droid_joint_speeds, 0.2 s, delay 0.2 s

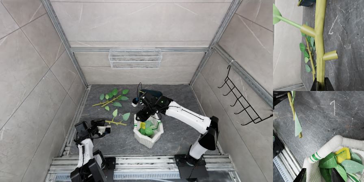R joints 52 97 93 -59 -13 10, 228 40 219, 10 50 -86, 72 -63 -28, 37. L joints 30 52 17 -9 50 113, 259 306 112, 78 -44 -45, -51 -2 -86, 9. Camera -127 77 902, 65 -3 -76, -4 -100 1

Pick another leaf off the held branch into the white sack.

[-0.02, 0.14, 0.29, 0.03, -0.15, 0.18, 0.59, 0.00, 0.00, 0.00, 0.00, 0.00, 0.00, 1.00]
